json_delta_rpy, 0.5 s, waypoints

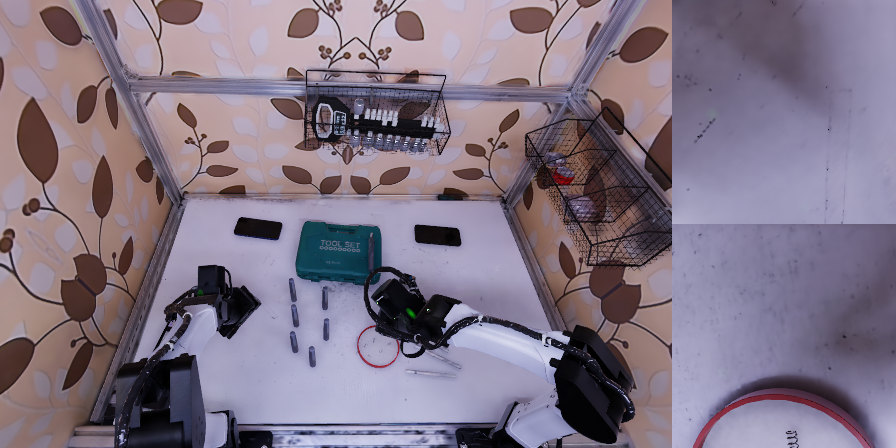R 254 -68 76, 39 14 -91, -20 -95 -23, 27. L 298 294 52, 41 -22 -89, 60 -66 44, 68. Camera -107 92 909, 63 -3 -77, -2 -100 3

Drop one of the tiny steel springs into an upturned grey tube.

{"right": {"position": {"x": -55.5, "y": 58.1, "z": 7.4}, "rotation": {"roll": 1.7, "pitch": 15.9, "yaw": -1.8}, "grip": 0.28}, "left": {"position": {"x": -30.3, "y": -9.6, "z": 16.7}, "rotation": {"roll": -13.3, "pitch": 14.3, "yaw": 8.4}, "grip": 0.64}}
